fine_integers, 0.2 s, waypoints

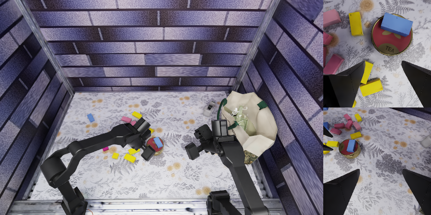R 249 -235 173, 54 33 -77, 50 -87 -2, 82. L 274 29 71, 23 -23 -95, -70 -71 0, 70. Camera -129 -65 888, 64 0 -77, -1 -100 0
24911,-23458,17274,-27014,-7153,-9560,8152,27423,2924,7075,27587,-11272,4552,7011

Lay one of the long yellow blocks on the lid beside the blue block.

24918,-23457,17253,-27012,-7174,-9566,8149,24624,8447,5610,28980,-7987,4833,7042
